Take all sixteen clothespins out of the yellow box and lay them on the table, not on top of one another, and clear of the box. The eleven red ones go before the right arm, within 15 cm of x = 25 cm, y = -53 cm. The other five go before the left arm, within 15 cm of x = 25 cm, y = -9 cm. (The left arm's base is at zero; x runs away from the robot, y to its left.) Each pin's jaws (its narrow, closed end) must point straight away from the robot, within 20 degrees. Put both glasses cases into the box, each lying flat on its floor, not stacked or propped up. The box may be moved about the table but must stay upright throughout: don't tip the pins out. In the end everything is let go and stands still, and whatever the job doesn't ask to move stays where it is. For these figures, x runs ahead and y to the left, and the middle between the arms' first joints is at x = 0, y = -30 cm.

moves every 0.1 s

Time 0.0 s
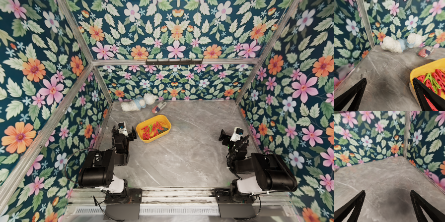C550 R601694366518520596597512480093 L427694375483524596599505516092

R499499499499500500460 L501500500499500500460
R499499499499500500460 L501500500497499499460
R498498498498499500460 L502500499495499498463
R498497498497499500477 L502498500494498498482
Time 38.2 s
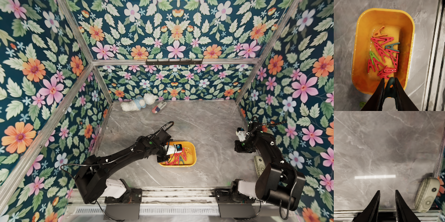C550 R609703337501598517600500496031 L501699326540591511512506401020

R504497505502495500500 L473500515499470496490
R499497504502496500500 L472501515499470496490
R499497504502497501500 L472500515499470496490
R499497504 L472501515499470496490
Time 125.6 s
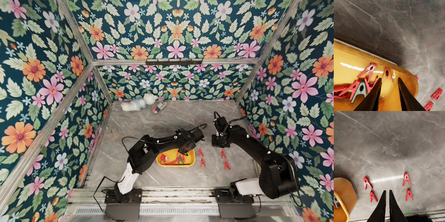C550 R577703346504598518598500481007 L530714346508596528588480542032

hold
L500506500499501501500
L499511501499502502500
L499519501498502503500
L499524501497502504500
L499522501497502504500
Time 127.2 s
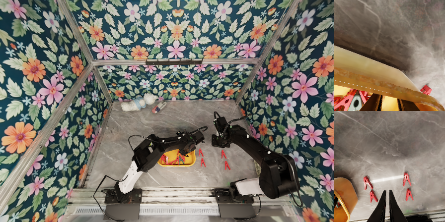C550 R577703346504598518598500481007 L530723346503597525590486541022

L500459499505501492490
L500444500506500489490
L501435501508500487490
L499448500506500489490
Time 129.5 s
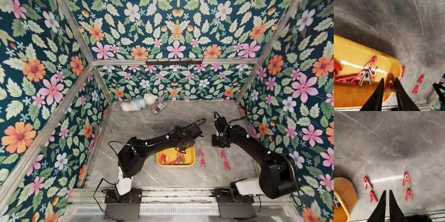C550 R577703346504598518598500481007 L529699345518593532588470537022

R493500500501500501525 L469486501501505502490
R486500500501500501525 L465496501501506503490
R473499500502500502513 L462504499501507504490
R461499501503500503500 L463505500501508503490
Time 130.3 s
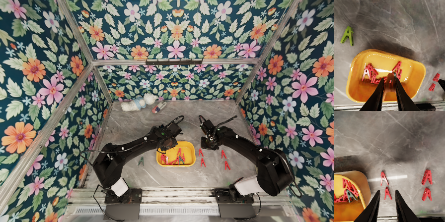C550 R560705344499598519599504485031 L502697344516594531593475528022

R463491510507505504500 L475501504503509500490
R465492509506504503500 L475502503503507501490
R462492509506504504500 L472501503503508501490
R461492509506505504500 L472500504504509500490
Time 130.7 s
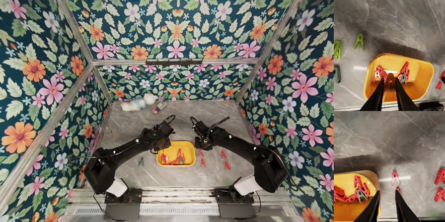C550 R551705344497598521599506485031 L494698344516594531594476523022

R461491509506504504500 L471502504503509501490
R457492509507504505500 L471501504503509501490
R457492509507504505500 L474501504503510501490
R453492508507504505500 L473502503503509501490
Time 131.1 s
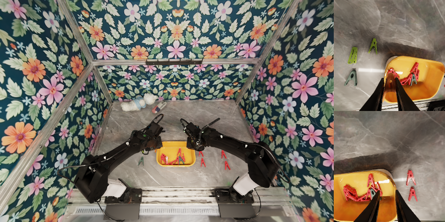C550 R536705345494597524598510485031 L481699343517593531596478516022

R451493508507504505500 L472504503503510501490
R451495508506504505500 L474506503503510501490
R459496508506504504500 L479507504503510501490
R472510508502504500500 L488517504503510501490
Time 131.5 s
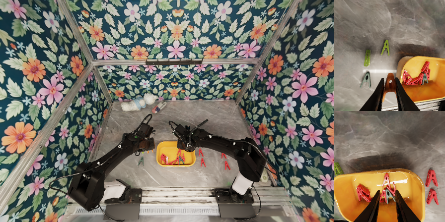C550 R523705345491596527598513486031 L471701343516594531597479511022

R483522507499504496500 L496525505504510500490
R491525506498504494500 L501535506502509501490
R494522504499503495500 L503538509501508501490
R494507504501502498500 L505537512498506502490
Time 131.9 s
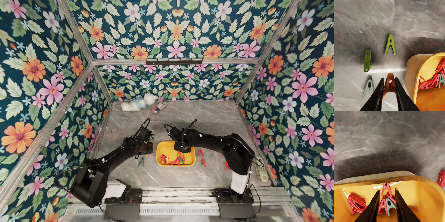C550 R521715345498598522598506483031 L468713341516595527599483502022

R493498506503501500500 L505535511495504503490
R492494506504501501500 L505526511495502502490
R493494505504501501500 L504520510495501502490
R494495505503501500500 L505509511
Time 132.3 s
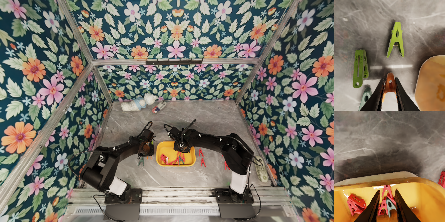C550 R521716346498597522598506482031 L468722340512598518599488501022

R494495504503501500500 L506501513
R495496503 L505498512503500498514
R499498501 L505498511502500498510
L504498510502500499506
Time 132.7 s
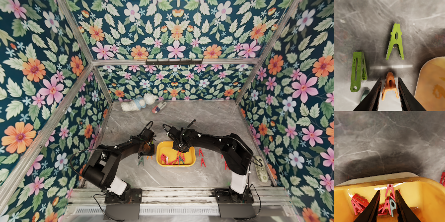C550 R519714347497597525598507482031 L469723341512598519599488501033

L504498510
L503492509504500498500
L502487506506500497500
L501477503508500497500
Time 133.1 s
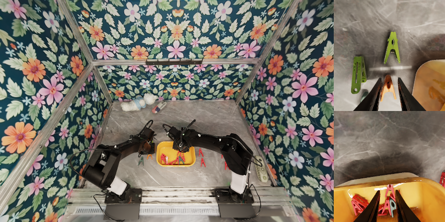C550 R519714347498597525598507482031 L470720344514597522599486500032

L501467501509500497500
L499469498505500501500
L498474495499500505500
L497478496496499508500
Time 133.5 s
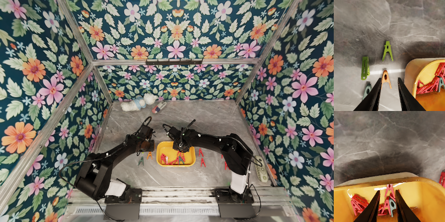C550 R519714347498597525598507482031 L470710346516595529599484499032

L497480495495499509500
L495489492495499508500
L494493490494498508500
L495495490494498508500
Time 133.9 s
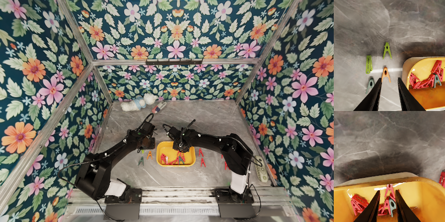C550 R519714347498597525598507482031 L470705345511596526599489499032

L497493493495498508500
L498493495496498507500
L499495495496498507500
L501497494495498508500
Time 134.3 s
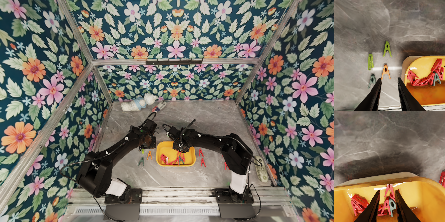C550 R519714347498597525598507482031 L471702345506597523600494499032

L503498495496498508500
L501499495497497506500
L498500495498497505500
L495500495498497504500
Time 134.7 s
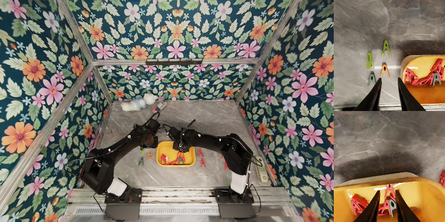C550 R519714347498597525598507482031 L473702345503598521600497499032

L497500497499498503500
L498500498499498503500
L498500498499498503500
L498500498
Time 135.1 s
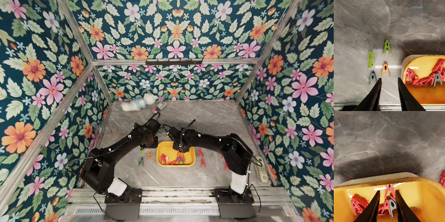C550 R519714347498597525598507482031 L472702345501598520600499500032

L498500498
hold
hold
hold
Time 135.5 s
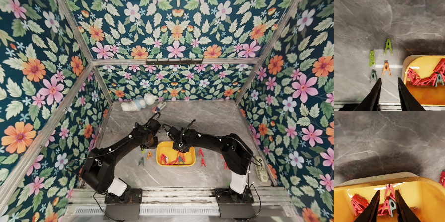C550 R519714347498597525598507482031 L472702344499598520600500501032

hold
R500505500499500499500
R500509500
R500511500498499498500
R500508500
R499507500
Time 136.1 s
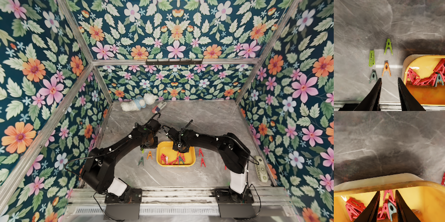C550 R520717346501597523598504482031 L472702344499598520600501501032

R499506500499499499500
R499508500
R499510500499499498500
R499507500
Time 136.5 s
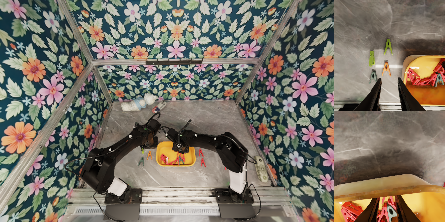C550 R520720346502598521598502482031 L472702344499598520600501501032

R499503501
R498500501
R498499501
R498499502
R498499501
R498499501
hold
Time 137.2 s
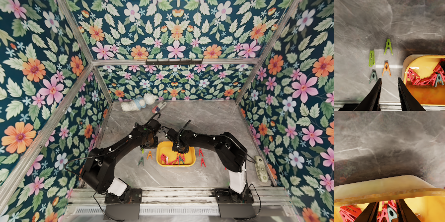C550 R520721346502598521598502482031 L472702344499598520600501501032

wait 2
R500503500499500500500
R499506499
R500510499498500498500
R500513499498500498500
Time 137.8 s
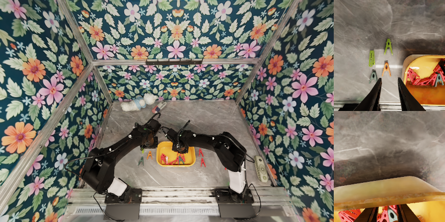C550 R519721347502598521598501482031 L472702344499598520600501501032

R500510499
R501505499
R500502499499500499478
R500501499499500499478
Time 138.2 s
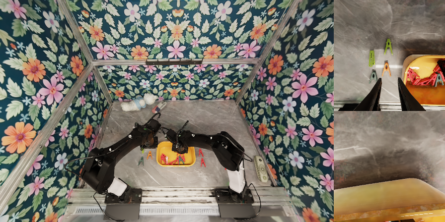C550 R519723347504598520598500482019 L472702344499598520600501501032

R501501499499500499489
R502502498499500499492
R503496497500500500492
R503489497501500502492
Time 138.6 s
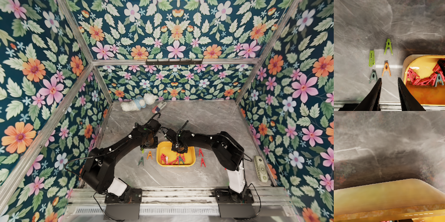C550 R519723347503598521598500482018 L472702344499598520600501501032

R502474498504500505490
R502459498506500509490
R501446499509500512490
R500442499510500513490
